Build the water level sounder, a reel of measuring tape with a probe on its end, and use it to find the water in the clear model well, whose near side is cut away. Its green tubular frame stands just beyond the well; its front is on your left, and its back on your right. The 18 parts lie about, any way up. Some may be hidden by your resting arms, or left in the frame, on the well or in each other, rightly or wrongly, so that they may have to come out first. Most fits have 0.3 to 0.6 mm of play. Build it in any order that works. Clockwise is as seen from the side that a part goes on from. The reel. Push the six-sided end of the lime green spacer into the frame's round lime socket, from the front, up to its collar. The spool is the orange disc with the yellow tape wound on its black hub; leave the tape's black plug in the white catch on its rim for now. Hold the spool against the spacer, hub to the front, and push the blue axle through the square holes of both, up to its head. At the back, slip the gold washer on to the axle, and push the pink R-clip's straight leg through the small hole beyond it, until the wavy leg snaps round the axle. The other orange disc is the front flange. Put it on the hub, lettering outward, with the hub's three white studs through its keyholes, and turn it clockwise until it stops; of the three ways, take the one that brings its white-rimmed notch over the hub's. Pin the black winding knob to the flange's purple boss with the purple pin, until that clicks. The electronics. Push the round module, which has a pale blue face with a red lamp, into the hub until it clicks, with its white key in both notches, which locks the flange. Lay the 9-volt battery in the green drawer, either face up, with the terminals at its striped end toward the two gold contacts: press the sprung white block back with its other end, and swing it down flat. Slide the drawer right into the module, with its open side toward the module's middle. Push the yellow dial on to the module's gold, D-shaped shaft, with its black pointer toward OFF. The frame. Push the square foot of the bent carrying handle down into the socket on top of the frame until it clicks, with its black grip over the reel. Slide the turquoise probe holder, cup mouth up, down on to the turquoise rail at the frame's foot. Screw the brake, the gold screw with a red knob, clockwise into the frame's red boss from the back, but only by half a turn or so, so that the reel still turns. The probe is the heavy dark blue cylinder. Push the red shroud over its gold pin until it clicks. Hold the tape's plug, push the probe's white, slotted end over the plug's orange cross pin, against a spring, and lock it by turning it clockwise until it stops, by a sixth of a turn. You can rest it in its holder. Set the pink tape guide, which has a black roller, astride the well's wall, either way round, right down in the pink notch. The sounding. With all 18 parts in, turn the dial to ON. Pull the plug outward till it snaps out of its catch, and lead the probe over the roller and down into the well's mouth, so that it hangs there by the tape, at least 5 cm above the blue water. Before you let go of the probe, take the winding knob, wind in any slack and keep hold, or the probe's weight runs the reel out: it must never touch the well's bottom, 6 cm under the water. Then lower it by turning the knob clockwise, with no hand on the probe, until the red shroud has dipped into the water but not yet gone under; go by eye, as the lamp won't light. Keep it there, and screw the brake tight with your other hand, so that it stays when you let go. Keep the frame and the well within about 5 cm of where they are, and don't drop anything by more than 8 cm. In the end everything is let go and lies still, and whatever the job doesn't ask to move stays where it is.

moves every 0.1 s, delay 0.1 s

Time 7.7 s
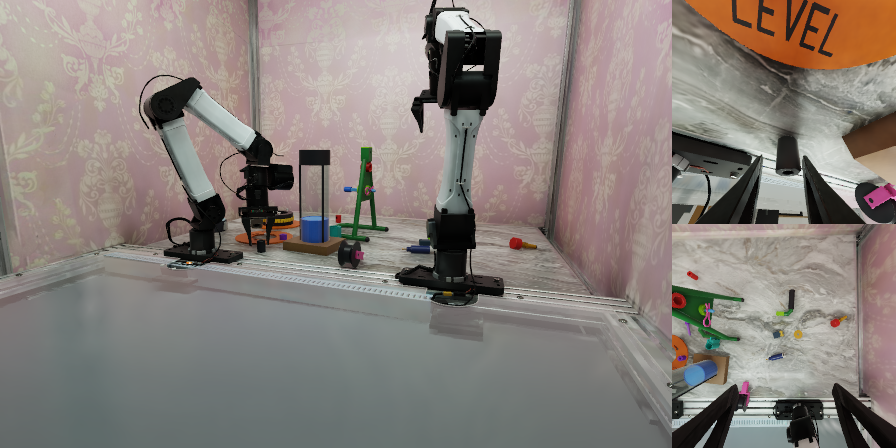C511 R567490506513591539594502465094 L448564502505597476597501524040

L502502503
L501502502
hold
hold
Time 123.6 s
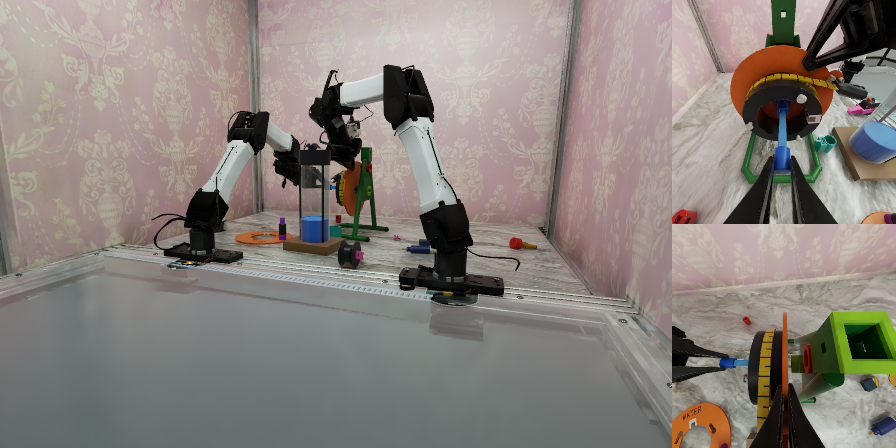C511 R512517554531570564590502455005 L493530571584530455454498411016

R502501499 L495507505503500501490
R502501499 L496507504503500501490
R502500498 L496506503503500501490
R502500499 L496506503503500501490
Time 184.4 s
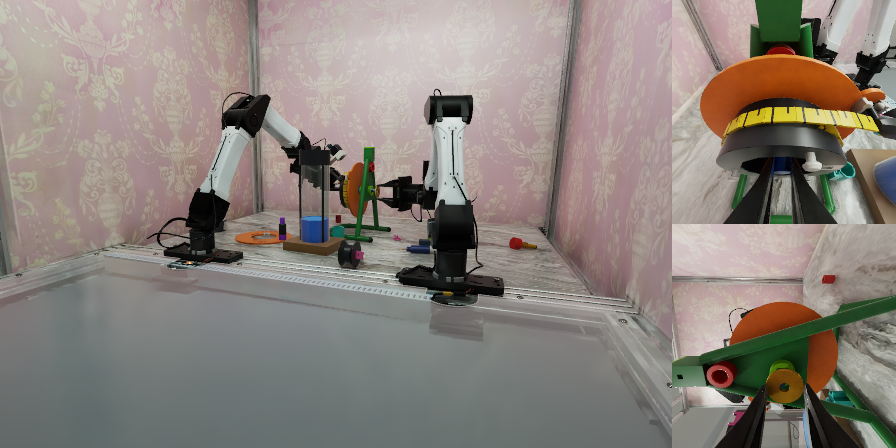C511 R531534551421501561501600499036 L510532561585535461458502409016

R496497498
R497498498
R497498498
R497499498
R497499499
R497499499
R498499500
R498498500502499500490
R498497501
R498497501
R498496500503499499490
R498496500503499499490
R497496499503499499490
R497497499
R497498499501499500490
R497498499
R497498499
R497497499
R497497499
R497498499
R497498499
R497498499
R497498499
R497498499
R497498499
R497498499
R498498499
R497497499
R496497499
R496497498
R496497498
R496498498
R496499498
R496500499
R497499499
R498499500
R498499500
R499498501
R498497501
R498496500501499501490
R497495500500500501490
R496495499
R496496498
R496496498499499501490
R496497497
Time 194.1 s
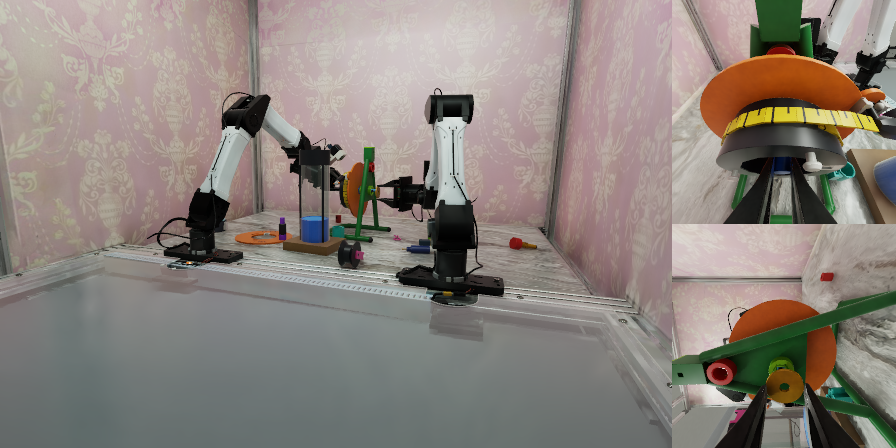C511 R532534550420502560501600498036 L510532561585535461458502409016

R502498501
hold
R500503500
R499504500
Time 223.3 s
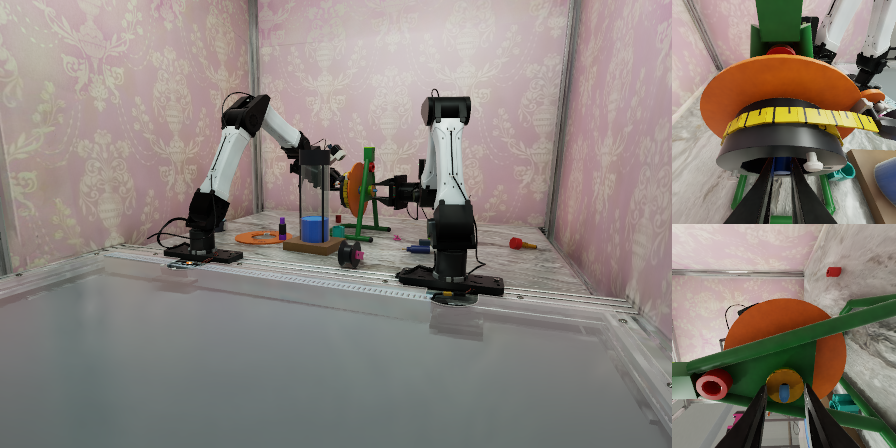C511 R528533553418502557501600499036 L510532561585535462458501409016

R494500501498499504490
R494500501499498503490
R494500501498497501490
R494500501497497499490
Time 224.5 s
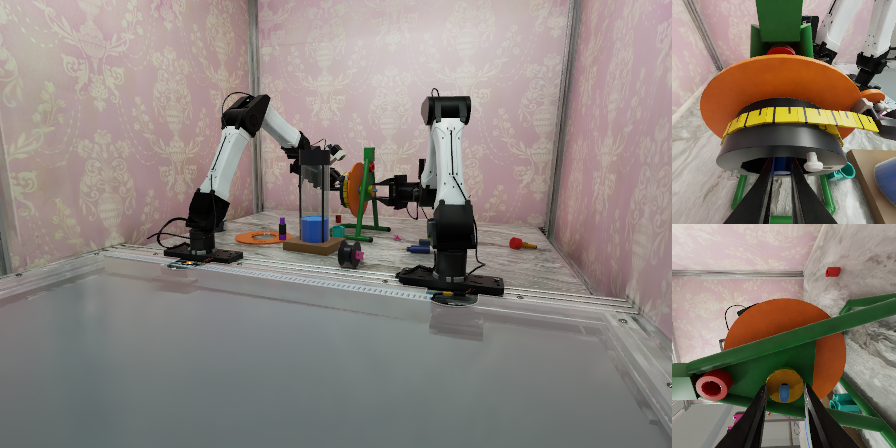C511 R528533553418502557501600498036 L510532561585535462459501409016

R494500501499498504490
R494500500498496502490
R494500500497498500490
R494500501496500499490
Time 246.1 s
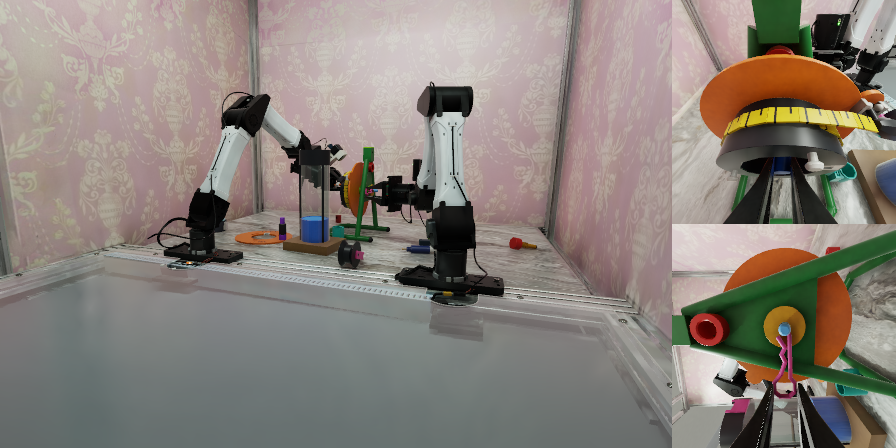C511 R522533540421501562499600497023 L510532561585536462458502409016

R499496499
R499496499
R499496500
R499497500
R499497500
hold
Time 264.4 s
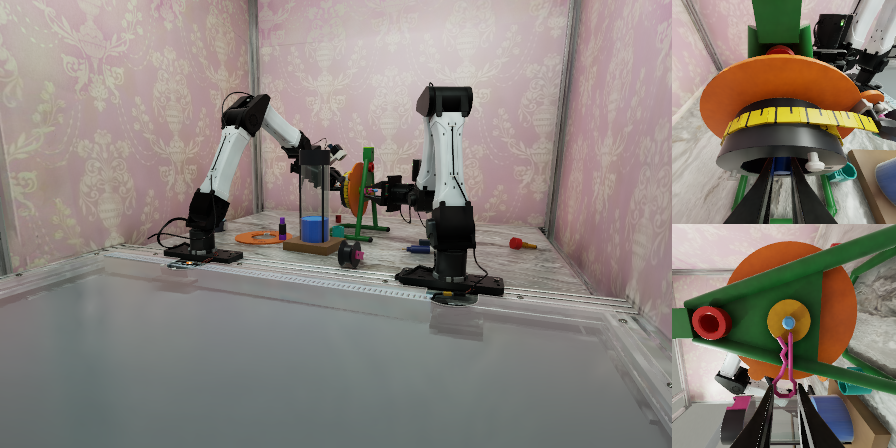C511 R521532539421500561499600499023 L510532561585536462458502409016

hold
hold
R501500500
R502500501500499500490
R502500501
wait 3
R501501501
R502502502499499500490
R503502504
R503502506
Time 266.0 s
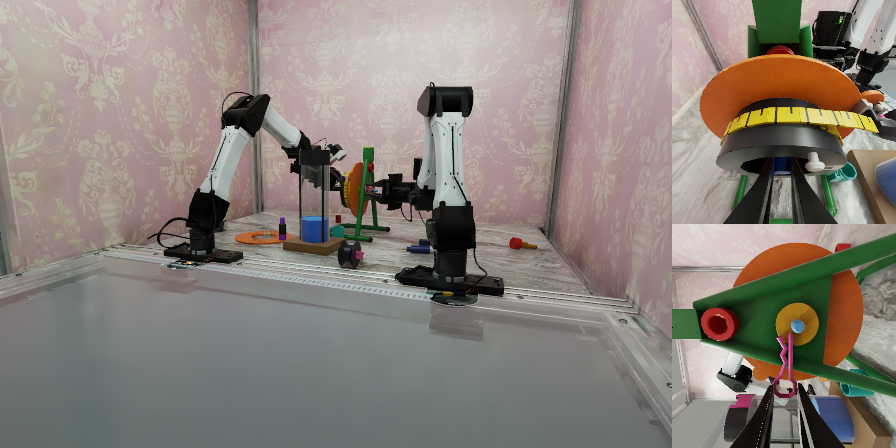C511 R522531539420498560499600501023 L510532561585536462458502409016

R502508504497501500490
R502508503497501500490
R502509503497501500490
R501507503497501500490
R501505502
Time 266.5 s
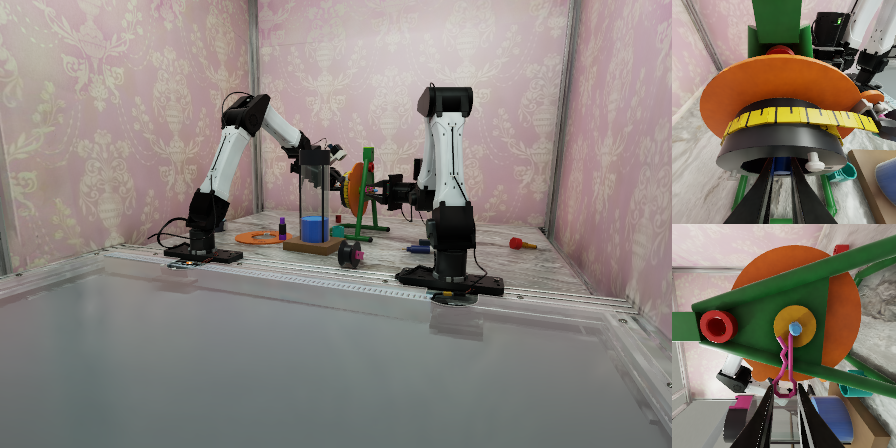C511 R522531539420499560499600500023 L510532561585536462458502409016

R501503502
R501502502
hold
hold
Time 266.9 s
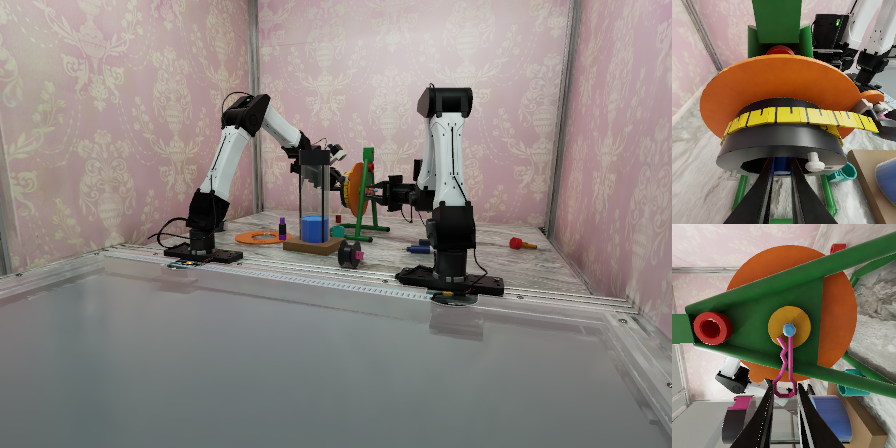C511 R522532540420500560499600499023 L510532561585536462458502409016

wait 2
R500501501
R499501502
R499501502
R499501502
R498502501
R498502500
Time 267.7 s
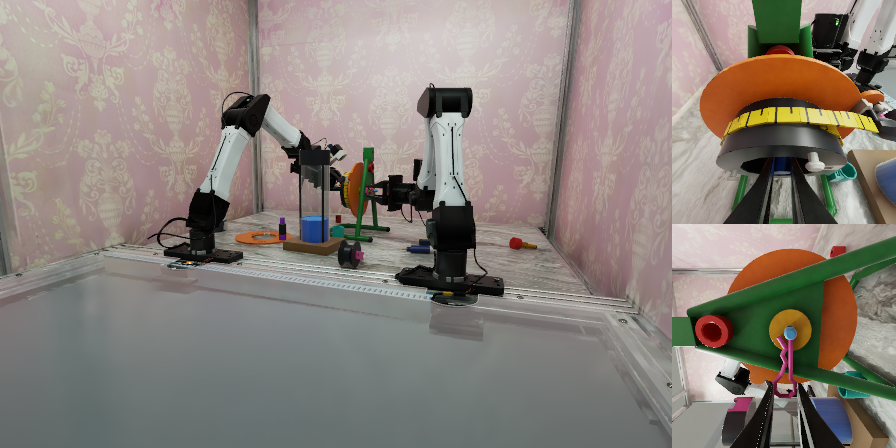C511 R523532540420499561499600499023 L510532561585536462458502409016

R498502500
R499502499
R500502500
R502502500
R501501500
hold
R499501500
R498501500
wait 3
R500502501
R500502500
R500503500
R501503500
R502503500
R503502500
R503502500499501500490
R501501499
hold
R499501499
R498501499
R498501499
hold
hold
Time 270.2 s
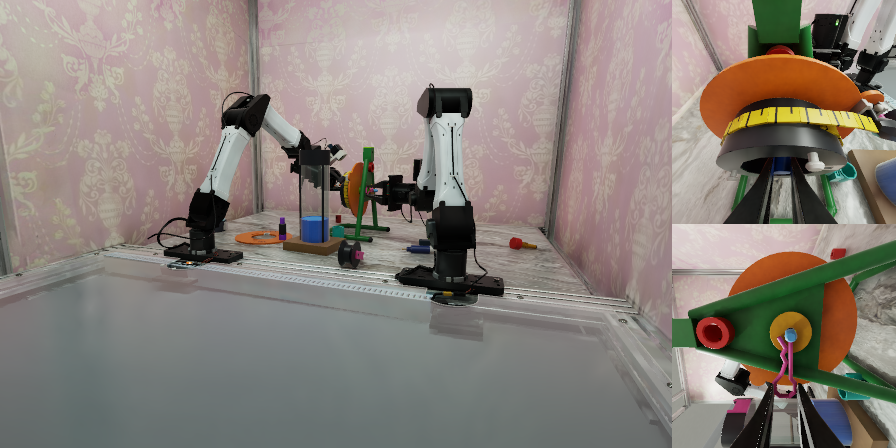C511 R523532541421499561499600500023 L510532561585536462458502409016

hold
R500502499
R500502499
R500502499
R500501498
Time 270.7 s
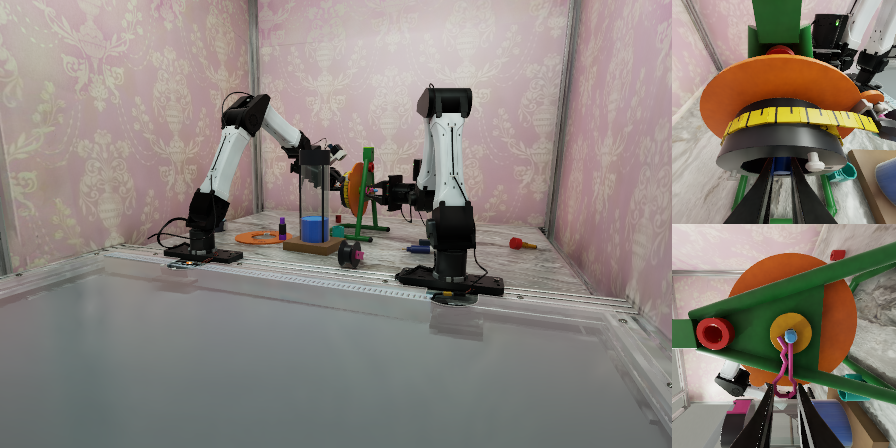C511 R523532541421499562499600500023 L510532561585536462458502409016

R500502498
R500501498
R500501498
R501502498
R500502498
R500502498
R499502498
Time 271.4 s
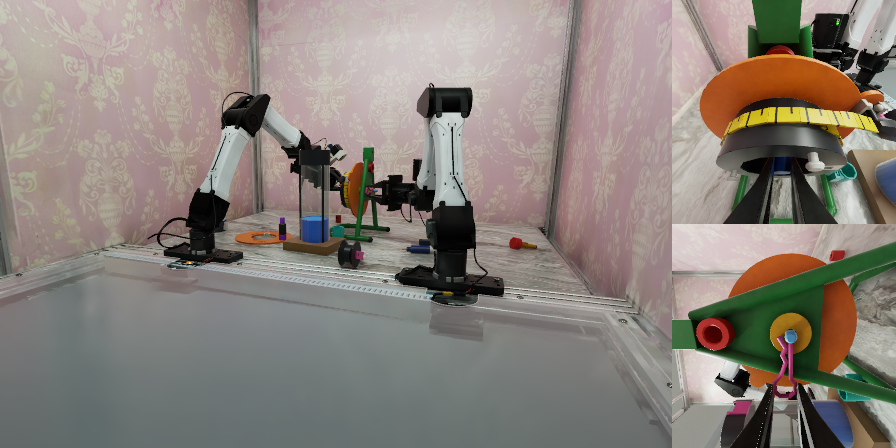C511 R523532541421500562499600499023 L510532561585536462458502409016

R501502501
R503502504499498501490
R504502506
R505502509
R505502510
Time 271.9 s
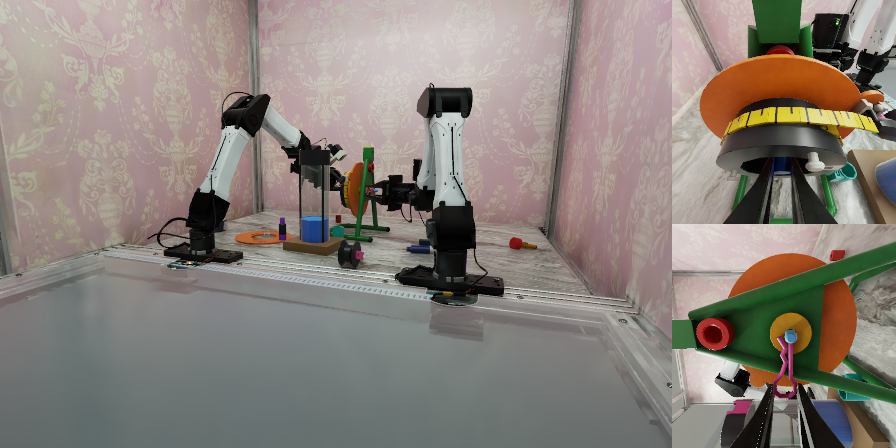C511 R523532541421500561499600500023 L510532561585536462458502409016

R506503511
R506503512
R506503512
R505503510
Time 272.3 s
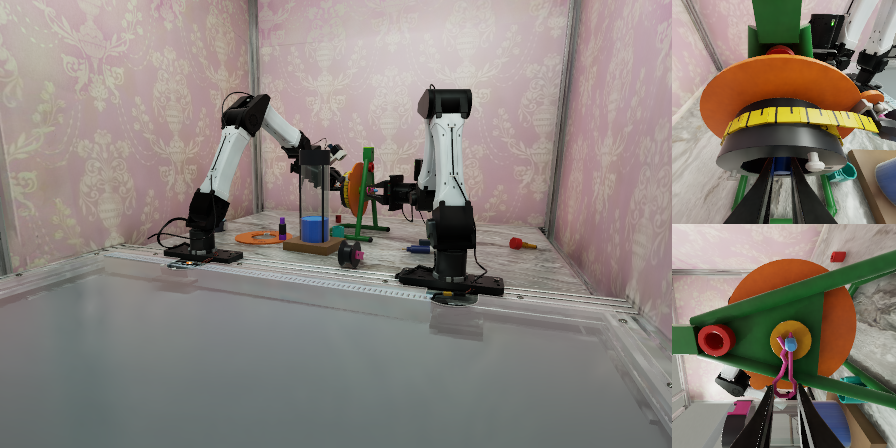C511 R524532543420499560499600500023 L510532561585536462458502409016

R505503509
R504503508
R504503508
R504503508
R504503508
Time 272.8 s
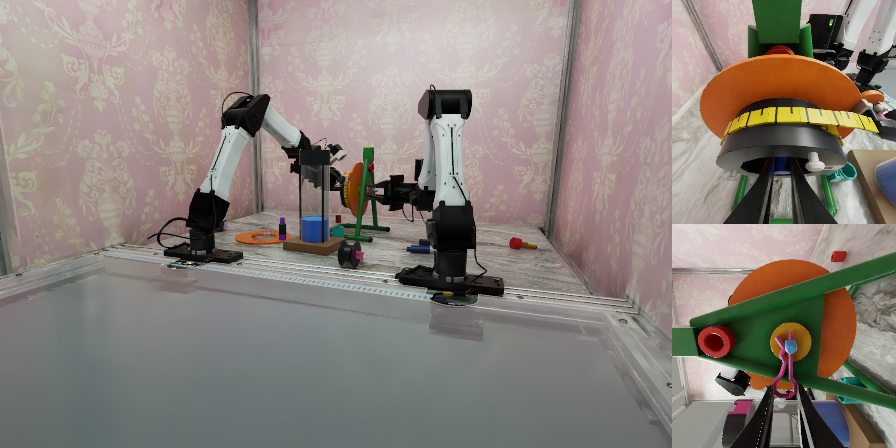C511 R524532543420499560499600500023 L510532561585536462458502409016

R504502507
R502503504
R501503501
R501503500
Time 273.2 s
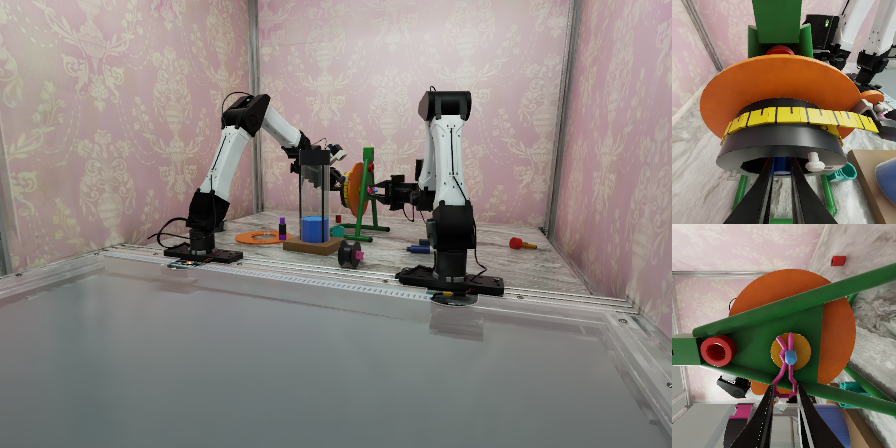C511 R525532545420499560498600500023 L510532561585536462458502409016

R500503500
R500503499
R500503499
R500503499
R500502499
R500502500
R500503500
R500502500
R500502499499500500515
R500502500499500500515
R500502499499500500513
R499491499505499499500
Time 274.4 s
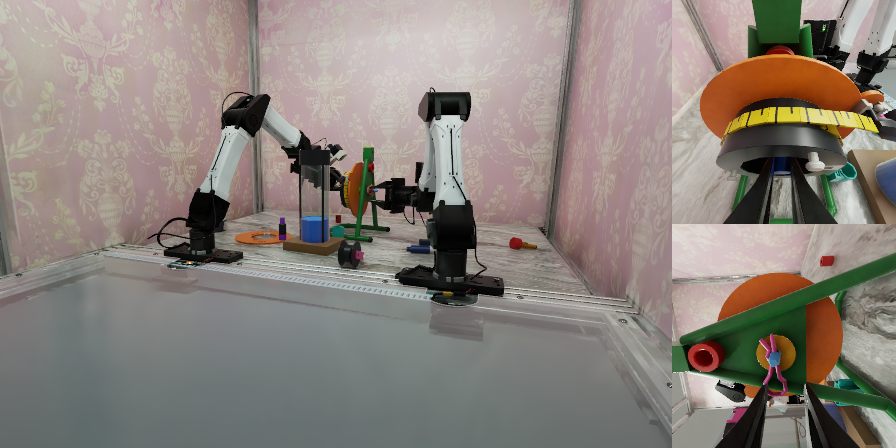C511 R525536545421503561497600492036 L510532561585536462458502409016

R498482498509498499500
R497481499510498499500
R498481499510498499500
R498482499509498499500
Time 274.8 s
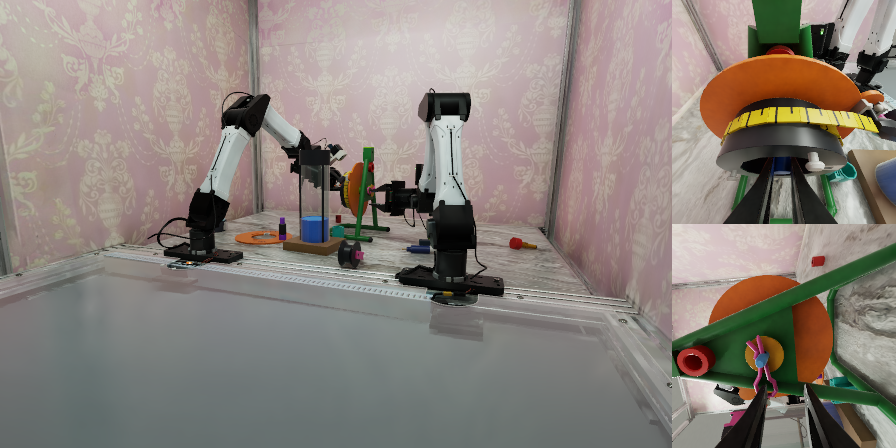C511 R525537545421504561497600491036 L510532561585536462458502409016

R498485500508499499500
R499488500506499499500
R499491500504499499500
R499494500
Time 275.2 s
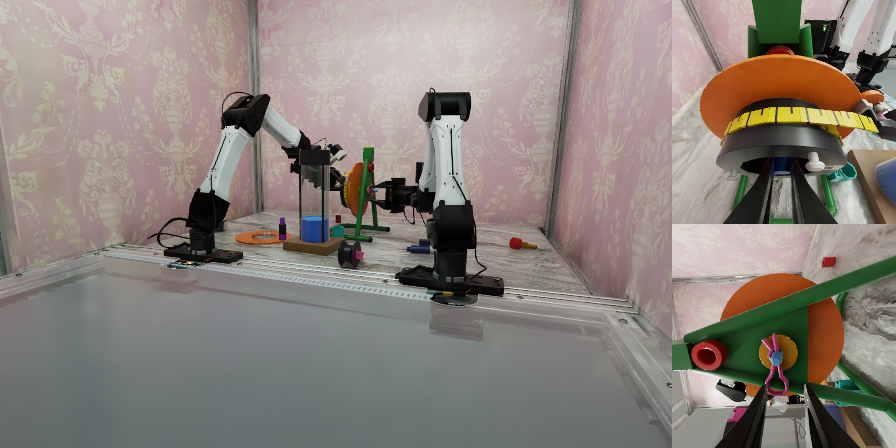C511 R525534545421500561498600496036 L510532561585536462458502409016

R499497501
hold
R500502501
R500503500
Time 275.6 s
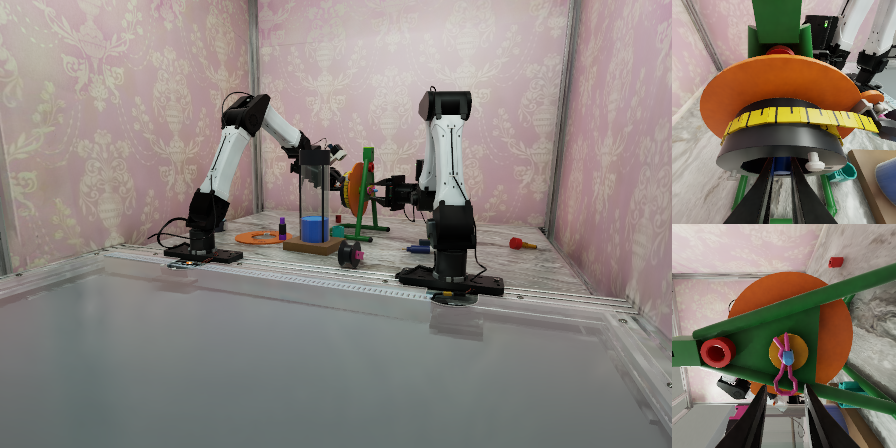C511 R525532545421499561498600499036 L510532561585536462458502409016

R500503500
R500503500
R500503500
R500503500
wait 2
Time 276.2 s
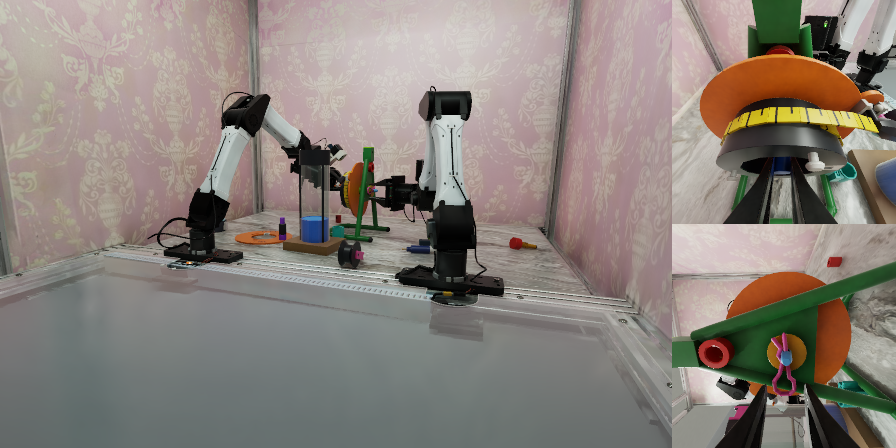C511 R525533545421500561498600498036 L510532561585536462458502409016

hold
L500501500500500500515
L500500500500500500515
L500500500500500500513
hold
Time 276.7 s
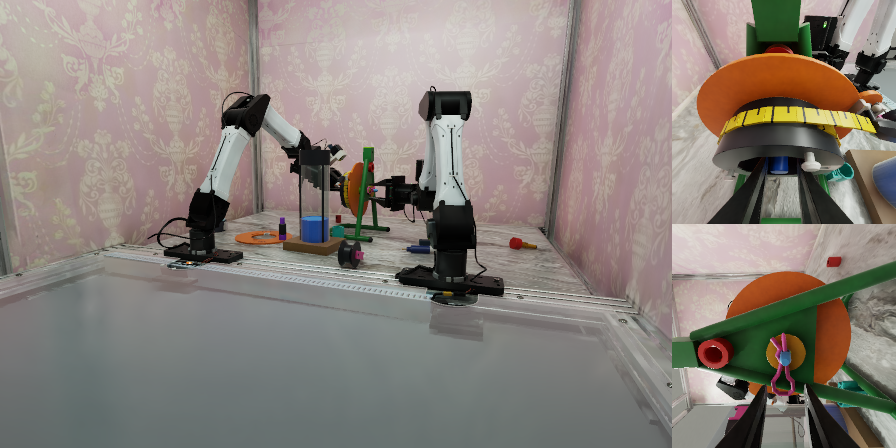C511 R525533545421500561498600498036 L510532561585536461458500409030

L501500502
L501500502
L501500502
L501500502
L494497505
L487494508
L477489511
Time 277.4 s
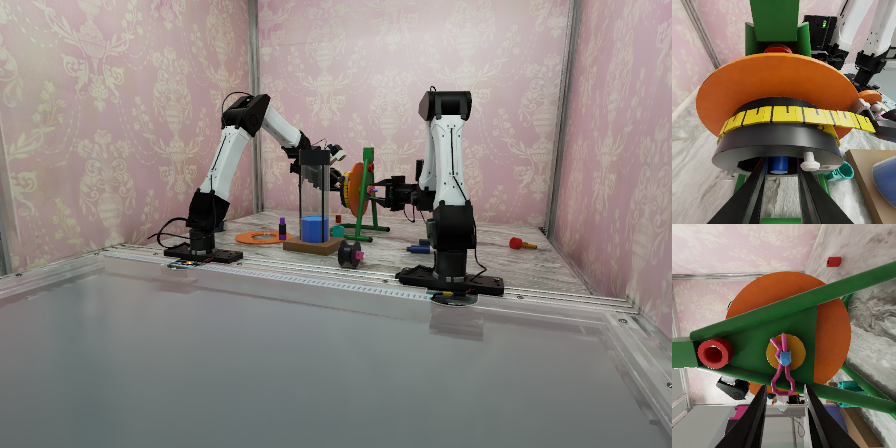C511 R525533545421500561498600498036 L509532561585536461458501409030

L469486515
L463494510491491506500
L461503502482483513500
L464510493474474520538
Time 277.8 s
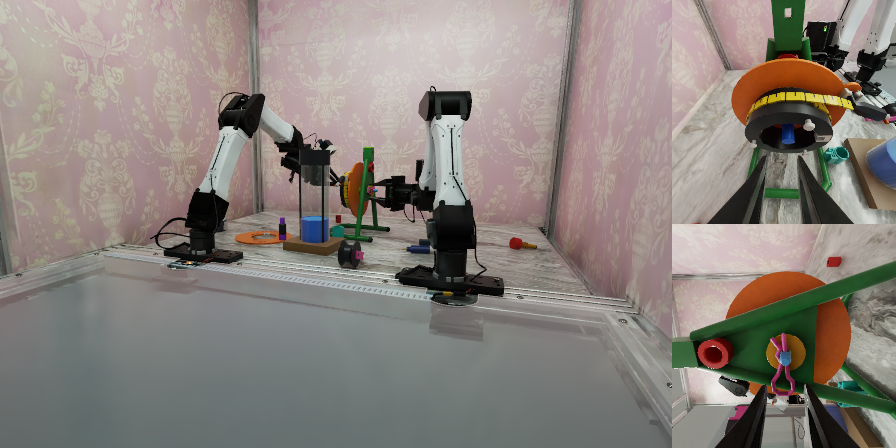C511 R525533545421500561498600498036 L500529566586537465463499407030

L469506495475468524538
L473505500476464527519
L473509505475461528500
L471516507473459530500
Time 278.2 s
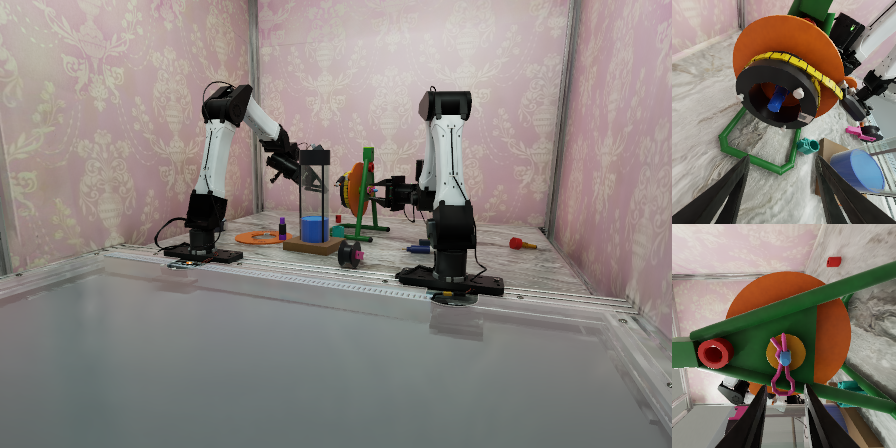C511 R525533545421500561498600498036 L491532561584548477492469405068

L468520507471457531500
L467520506471457531500
L465520504471457531500
L463520500470457532500
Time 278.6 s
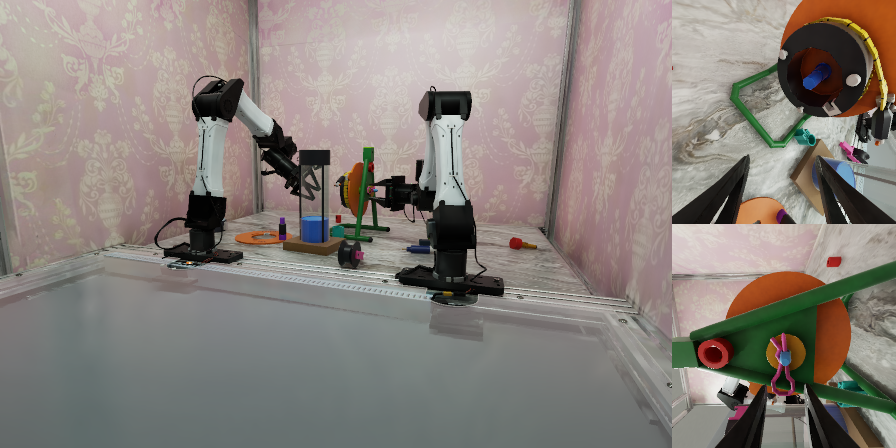C511 R525533545421500561498600498036 L483537562574566491537448423068

L461521496470457533500
L461519494470457533500
L461516496471457533500
L461515496471457533500
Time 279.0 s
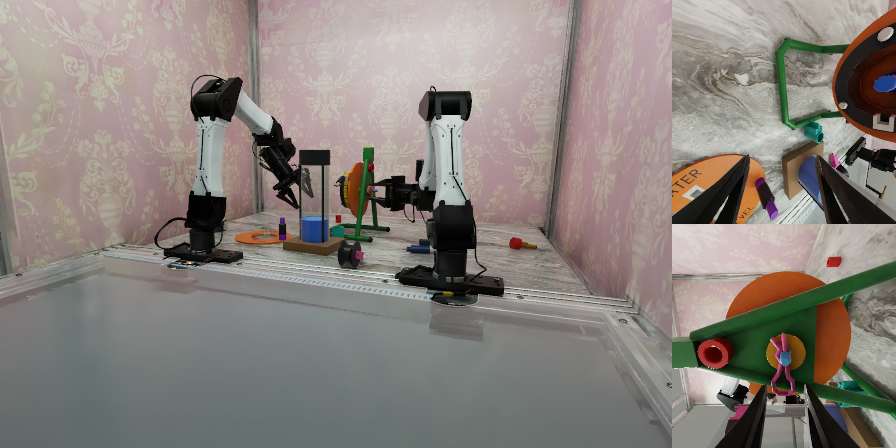C511 R525533545421500561498600498036 L474543561555583493575447461068

L460520494470458534500
L458523490468458535500
L457522488467458535500
L460521486470460533500
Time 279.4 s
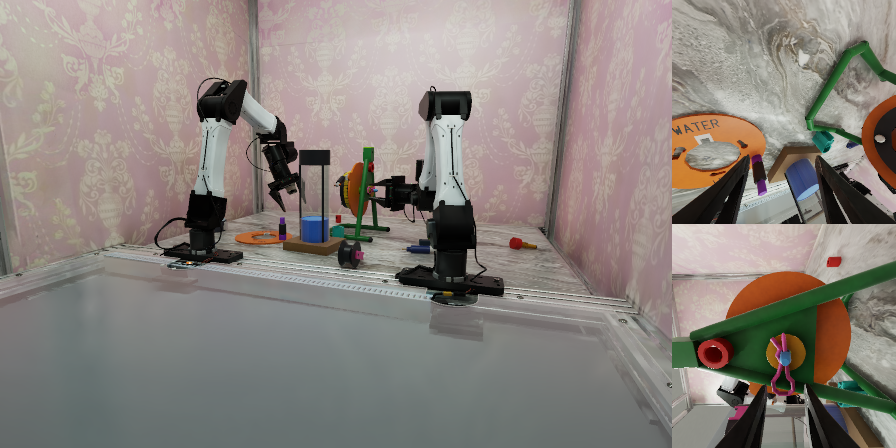C511 R525533545421500561498600498036 L466548561535593485594466506068

L461522484471463532500
L470524482479474525500
L480525483487484518500
L486516486493491512500
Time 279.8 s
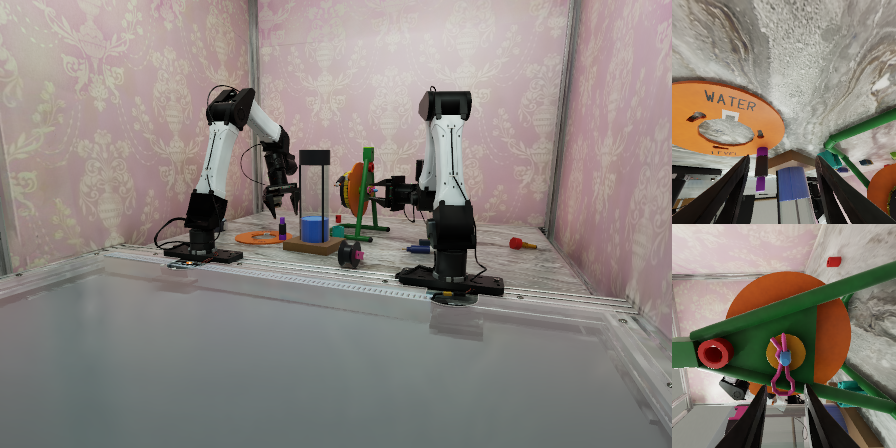C511 R525533545421500561498600498036 L459555558521593471591492540068

L488511490495495509500
L490506495497497508500
L490504496498498507500
L490504495497499507500
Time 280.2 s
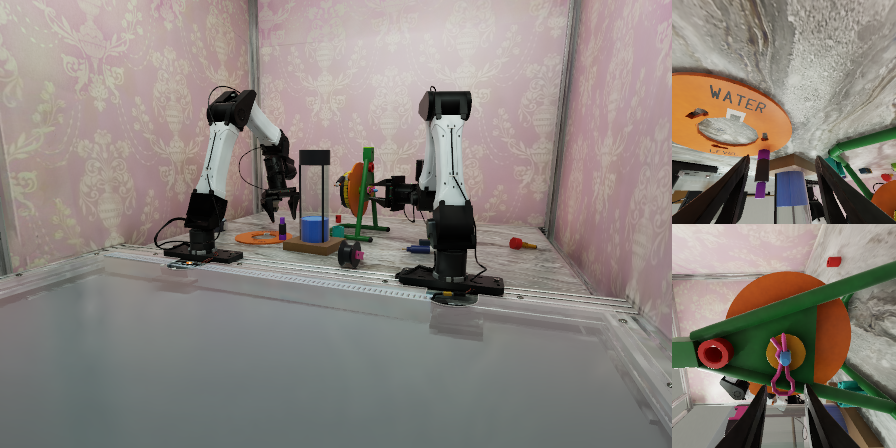C511 R525533545421500561498600498036 L458558557519593470589496545068

L490504495497499507500
L491504494497499506500
L493503494497499505500
L495501494497500503500
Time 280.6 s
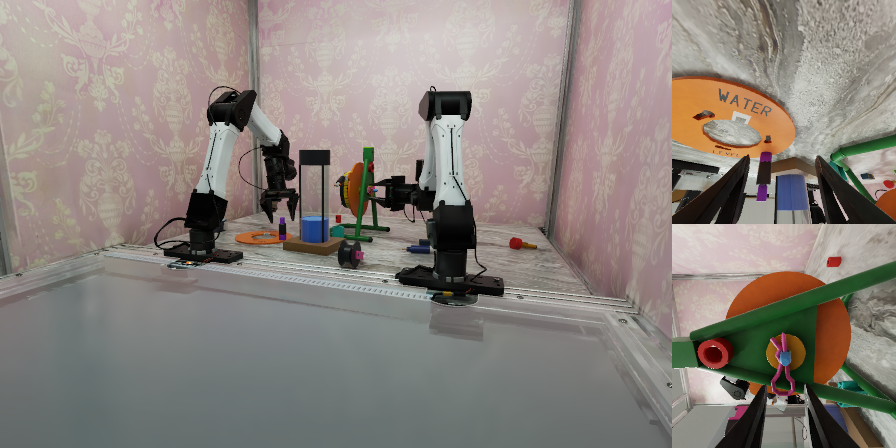C511 R525533545421500561498600498036 L456558557516594470589500546068

L497501495498500502500
L498501496
L499500498
hold
